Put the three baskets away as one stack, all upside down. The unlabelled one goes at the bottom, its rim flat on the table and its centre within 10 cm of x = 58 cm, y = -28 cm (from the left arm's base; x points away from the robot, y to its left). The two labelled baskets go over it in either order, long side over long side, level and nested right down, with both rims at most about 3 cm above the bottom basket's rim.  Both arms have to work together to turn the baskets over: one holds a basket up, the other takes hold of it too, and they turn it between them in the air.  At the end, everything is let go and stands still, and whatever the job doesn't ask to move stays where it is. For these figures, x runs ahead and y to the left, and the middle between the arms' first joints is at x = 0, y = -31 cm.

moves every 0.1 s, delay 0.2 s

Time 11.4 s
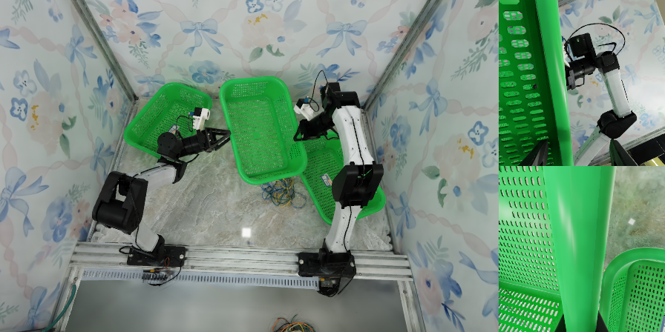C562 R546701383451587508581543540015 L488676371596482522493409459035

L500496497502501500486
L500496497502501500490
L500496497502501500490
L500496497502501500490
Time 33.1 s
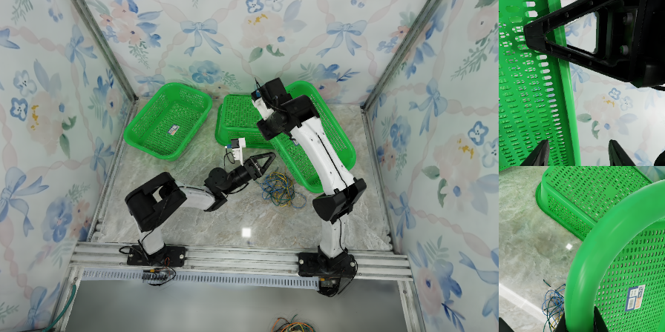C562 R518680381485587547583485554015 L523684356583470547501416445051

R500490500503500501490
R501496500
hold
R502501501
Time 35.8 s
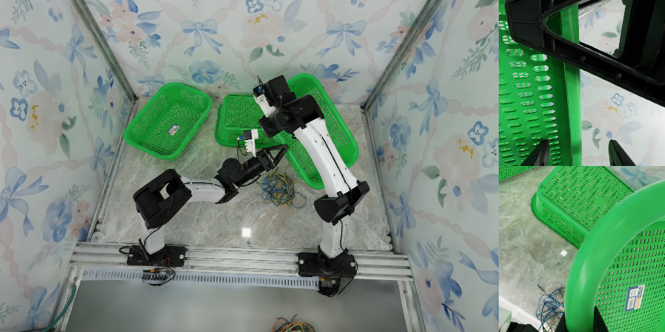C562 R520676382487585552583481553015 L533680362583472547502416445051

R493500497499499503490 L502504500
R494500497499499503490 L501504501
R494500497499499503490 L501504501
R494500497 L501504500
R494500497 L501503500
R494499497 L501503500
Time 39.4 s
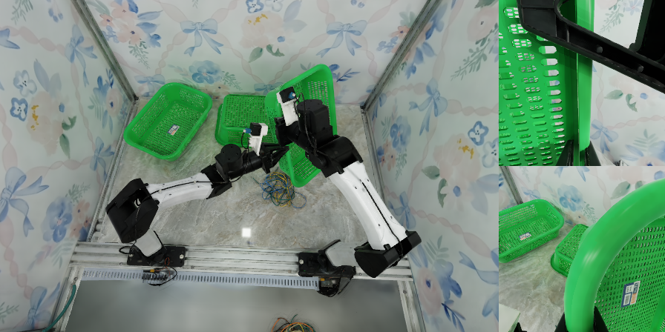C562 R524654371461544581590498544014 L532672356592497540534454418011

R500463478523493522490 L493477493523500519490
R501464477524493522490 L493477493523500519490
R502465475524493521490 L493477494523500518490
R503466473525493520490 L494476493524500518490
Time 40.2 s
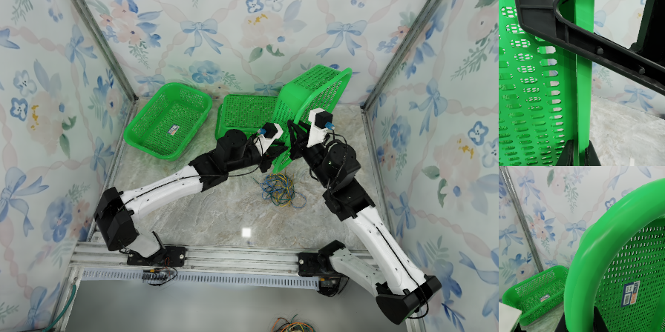C562 R532643359457492590588518544014 L530666353589521540540504409011

R509472469528494519490 L498476491525501517490
R511474468528495519490 L500476490525501517490
R513476467529496519490 L502476490525503517490
R515481468528497519490 L504479489524504517490
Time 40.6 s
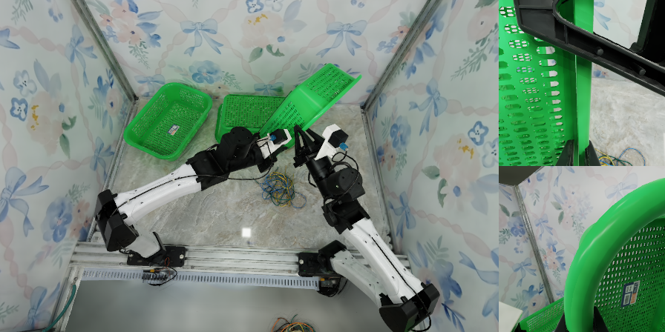C562 R535640353460466585583526550014 L529663352583531547538531413011

R517484468528498519490 L506481489523504518490
R517486469525499518490 L507483489521504516490
R517485469525500517490 L507485490519504514490
R513487474521500513490 L506488492515505510490
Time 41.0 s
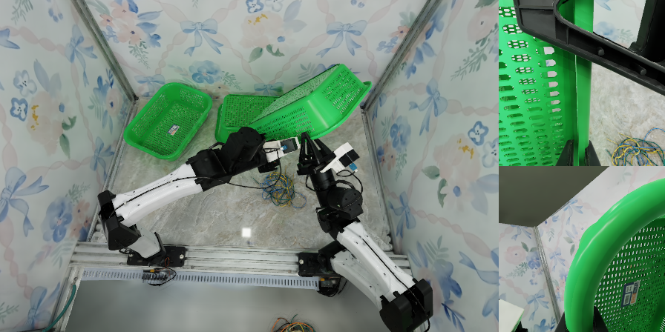C562 R540638346468441574576530557014 L529659350576537554529555422011

R512488477517500510490 L507491493512505508490
R510488481513501506490 L508493493508505504490
R506491485510501503490 L509494493505506501490
R504492488508501501490 L508496494504506499490
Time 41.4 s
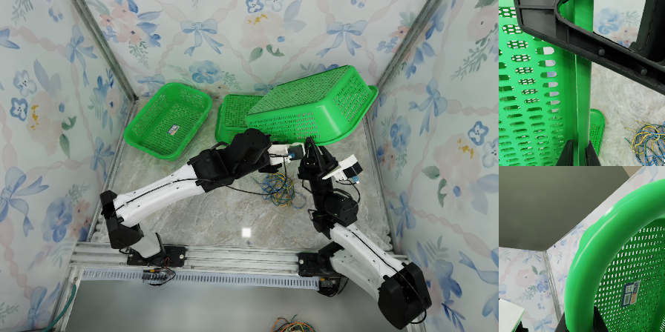C562 R542638343474430566572531561014 L528657349571538558523567429011

R504493489507501501490 L508498495502506499490
R504494490506501500490 L508498495502506499490
R504493490506501500490 L508498495502505499490
R503494491505501500490 L508498495501505498490
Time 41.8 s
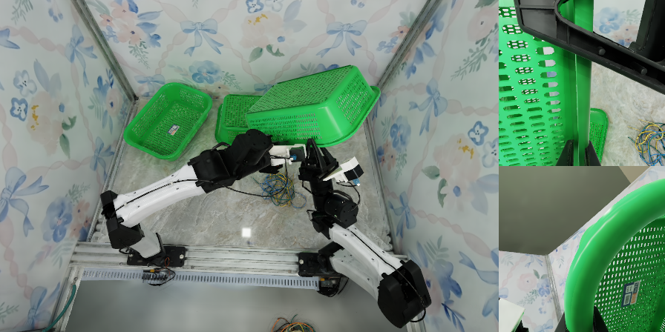C562 R542637342475428565572531562014 L529657349572538559521568430011

R502494492504501500490 L506499496501504498490
R501496494503500500490 L505501496500503499490
R500497495 L504502497
R499498497 L503503497
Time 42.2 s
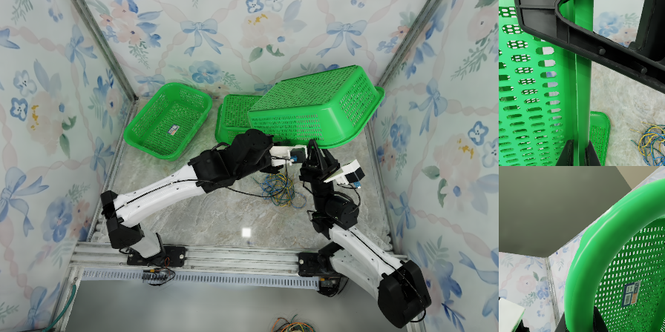C562 R543636341476426563574528561014 L530655348574536557520570431011

R499498497 L502503498
R499498498 L502503498
R499498498 L502503498
R499498498 L502503498
R499498498 L502503498
R499498498 L502503498
R499498498 L502503498
R499498498 L502503498
R499498498 L502503498
R499498498 L501503498
R499498498501498501528 L501503498
R499498498501498501528 L501503498
R499498499500499500523 L501502499
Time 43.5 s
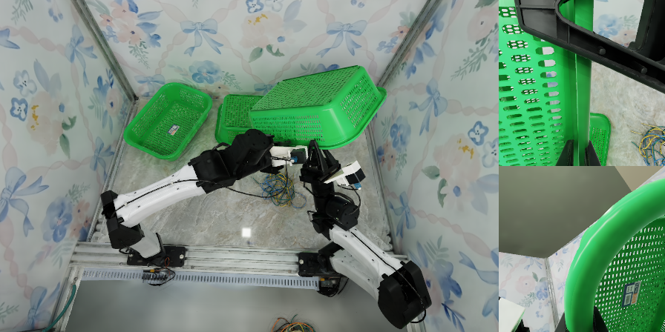C562 R543636340476425562573528562018 L530656348574536556519570431011

R504504511496506499500 L494497507501495500490
R503507514495507498500 L491497512502492500490
R503507515495507498500 L491497512502492500490
R505512511495506498500 L492497511501493500491
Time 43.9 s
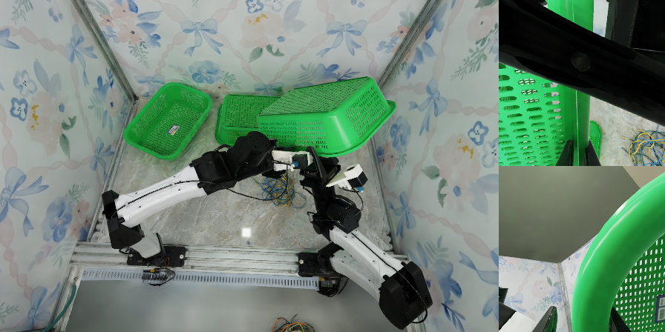C562 R542634336473422556569525568040 L533657344578537550514567428011

R507515505495506499500 L492496511501493500490
R510523496496505500500 L494495508501495499491
R514530487497504501500 L495492505501496498491
R516533482498504501500 L485487514502494497491
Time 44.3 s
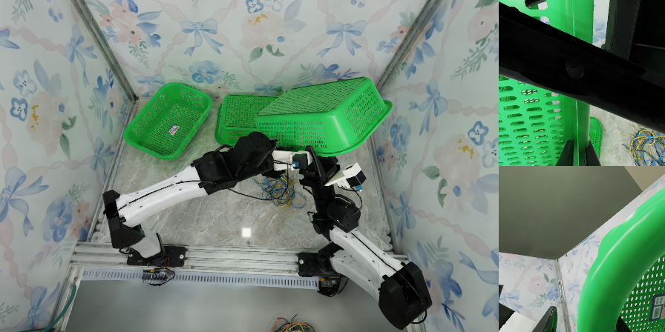C562 R542637337472424559571525566040 L532660345576540551514568428011

R516532480499503502500 L474483522503493496491
R522529484493495503511 L463491536504489499491
R527528488486486504511 L455498546506486502491
R521534506477481503508 L463508545509487506491
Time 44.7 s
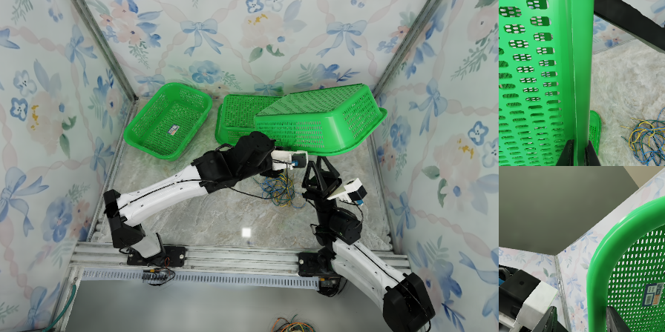C562 R545645329470424558569525568044 L528663351570543556516568428010

R503549527466476500500 L475513539512490508491
R482567551455471496500 L486519536514492510491
R481570553453471497500 L494526538515492511491
R483566546457473500500 L495533541515491512491
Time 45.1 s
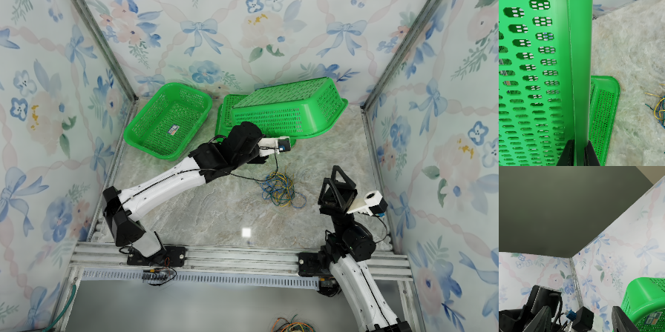C562 R551648325460430559557532576050 L516674366553548570518574435010

R484562540460475501500 L492537543515490513491
R484558531463476503500 L487533544516489512491
R484552522468477504500 L485526546517488511491
R481548516472478505500 L485521549518488509491
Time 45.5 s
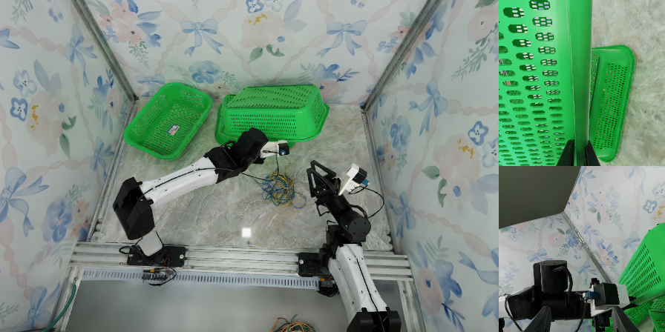C562 R544667338438460567536562570050 L513693378535551579509582443010

R478546512474479506500 L486519551519488509491
R476541508477483506500 L491519548517489509491
R474535503481486506500 L497518544516490509491
R480524501488492506500 L504512534514493507491
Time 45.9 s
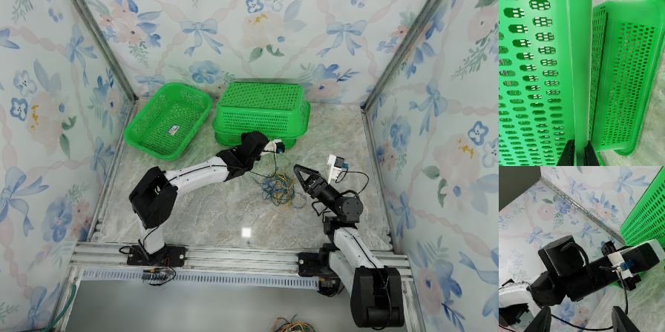C562 R536685345421480559517585551050 L508707393516543589502590456010

R486517503492497505500 L509506529512495505491
R497507505497503504500 L510496521510498502491
R503500505500506504500 L510491516508499501491
R508498506501508503500 L508485511507500499491
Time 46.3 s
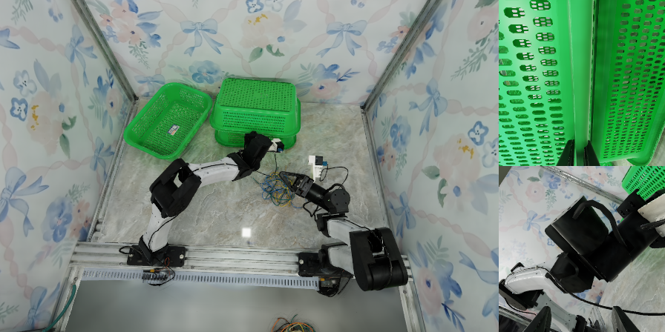C562 R527693344414486548507591540050 L508718401505536593495593464010

R508500507500508503500 L507483509506501497491
R508502508499508502500 L507481507505501496491
R508503508499508502500 L507480506505502495491
R508502509498508502500 L507480506505502495491
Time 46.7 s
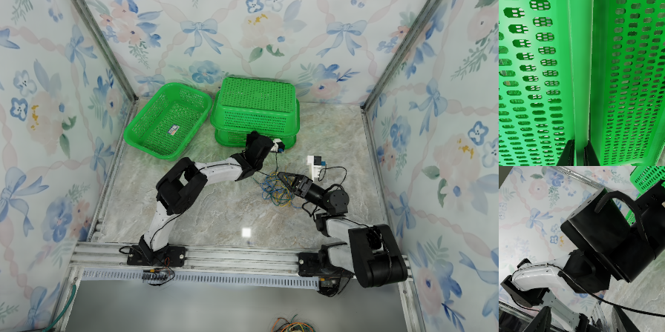C562 R527692343414484547506590542050 L508719402503534594492594466010

R507501509499508502500 L507480506504502495491
R506500508499506501500 L507482505504502495491
R504499505500504501500 L506485504503501496491
R502500503 L504491502502501497491
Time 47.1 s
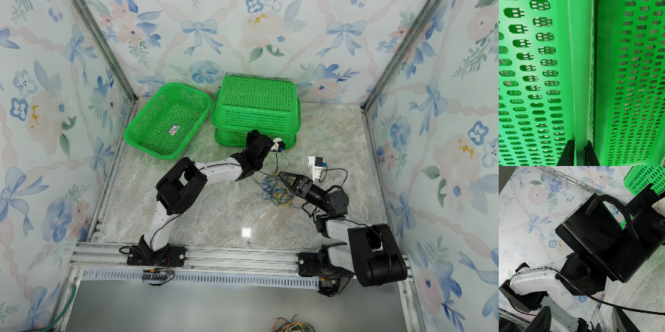C562 R528692345416483552507591541050 L509717404504532595494595468010

L502496500
hold
hold
hold
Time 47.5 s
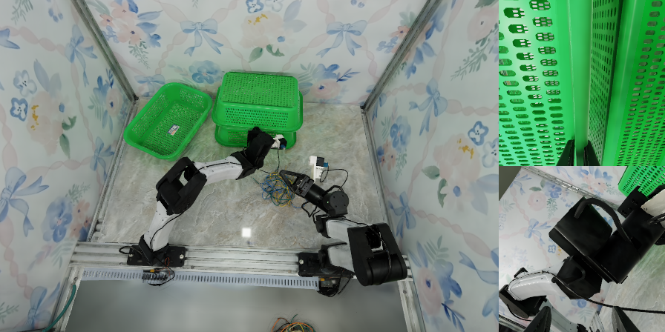C562 R529692345418483554507591541050 L510715404505530595496595470010

hold
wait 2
L500511504506497501491
L500523508513493502491
L499542507512493502491
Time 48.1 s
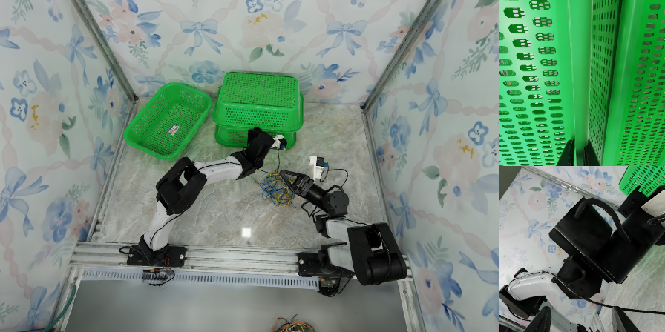C562 R529692345418482554507591541050 L511714404506529595497596471010

L497563502506494503491
L495567498501496504492
L497558497501498502492
L498544498
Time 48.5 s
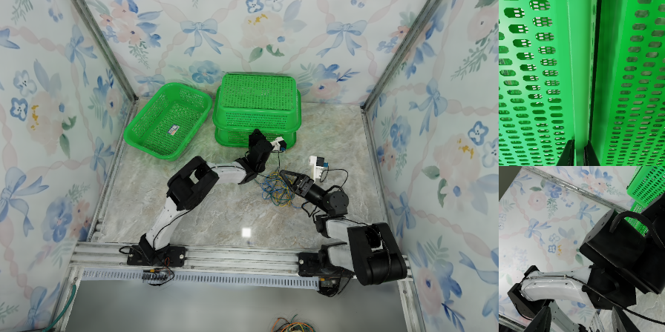C562 R529692345417482554507591541050 L510728407501521598497598479010

L498538497
L498533497
L498530496
L498524496
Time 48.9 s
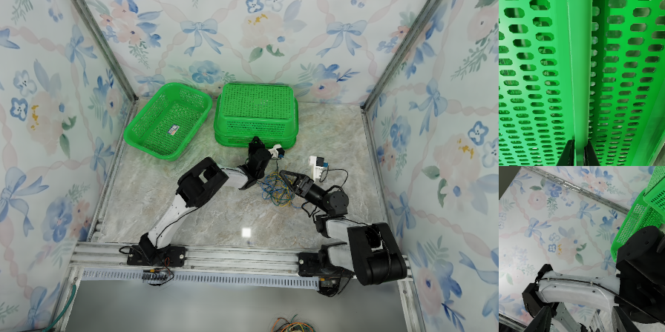C562 R529692345417483553507591541050 L510738407501519598499598481010

L498518496
L498514496
L498514496
L498515496498499503492
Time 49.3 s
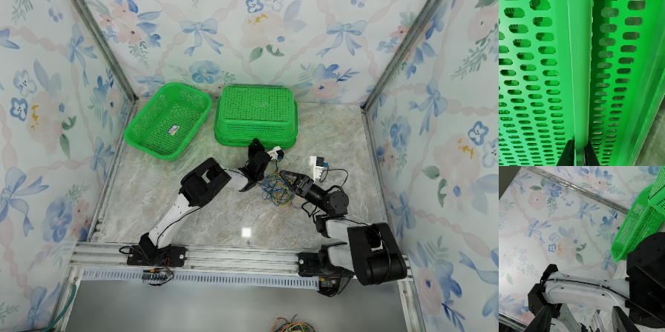C562 R529692345417483553507591541050 L510740407501518598499598482010

L498515496498499503492
L498515496498499503492
L497512497498499503492
L498507497
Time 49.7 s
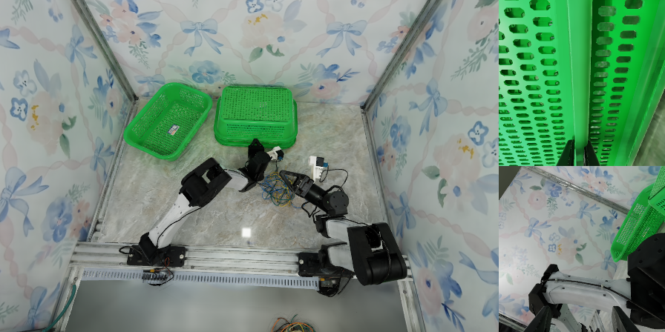C562 R529692345417483553507591541050 L510742407500519598499598481010

L499503498
L499502498
L499502498
L499502498
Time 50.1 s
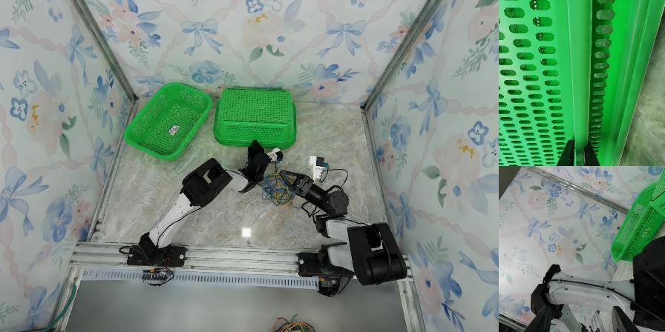C562 R529692345417483553507591541050 L510743407499519598498598481010

hold
hold
hold
hold
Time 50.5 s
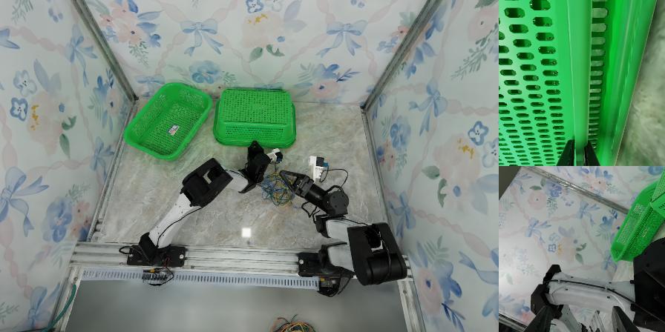C562 R529692345417483553507591541050 L509744407499519598497598481010

L501500500500500500516
L501500500500500500516
L501500500500500500513
hold
L502501500
